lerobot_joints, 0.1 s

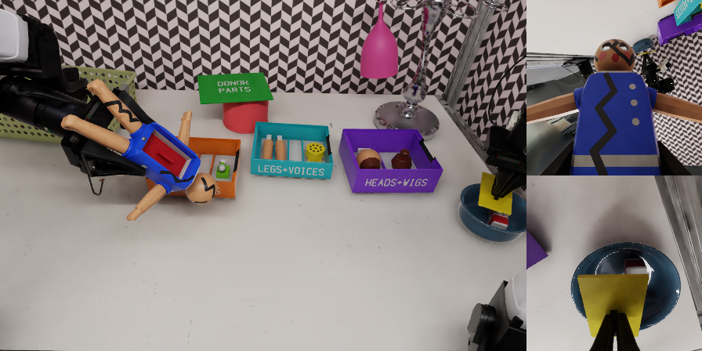R joints -27 96 71 -63 -1 1, 276 -437 84, 3 -1 -100, -47 -88 -1, 5. L joints -7 105 74 -78 72 -48, 265 111 166, -23 -93 -29, 89 -32 33, 60. Camera -157 -24 480, 76 -5 -65, -4 -100 3
{"right_j1.pos": -26.6, "right_j2.pos": 96.1, "right_j3.pos": 71.5, "right_j4.pos": -62.6, "right_j5.pos": -1.4, "right_j6.pos": 1.1, "right_grip.pos": 5, "left_j1.pos": -7.2, "left_j2.pos": 105.5, "left_j3.pos": 73.5, "left_j4.pos": -78.1, "left_j5.pos": 71.6, "left_j6.pos": -48.3, "left_grip.pos": 64}

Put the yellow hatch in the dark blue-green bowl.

{"right_j1.pos": -27.6, "right_j2.pos": 98.7, "right_j3.pos": 70.4, "right_j4.pos": -60.8, "right_j5.pos": -0.9, "right_j6.pos": 1.7, "right_grip.pos": 0, "left_j1.pos": -7.2, "left_j2.pos": 105.5, "left_j3.pos": 73.5, "left_j4.pos": -78.1, "left_j5.pos": 71.6, "left_j6.pos": -48.3, "left_grip.pos": 20}
